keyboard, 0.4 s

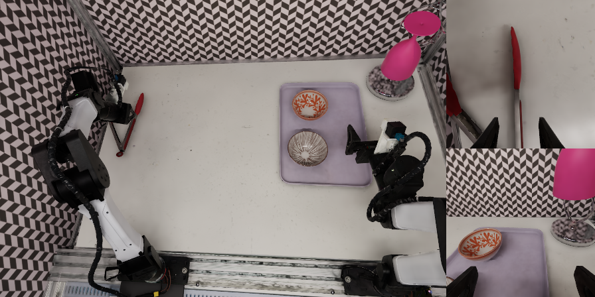R 317 706 379, -5 10 99, 100 4 4, 95. L -418 768 519, 10 88 46, 97 2 -24, 41. Camera 842, -10 90 43, 99 12 0

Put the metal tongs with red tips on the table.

L> r1 x1
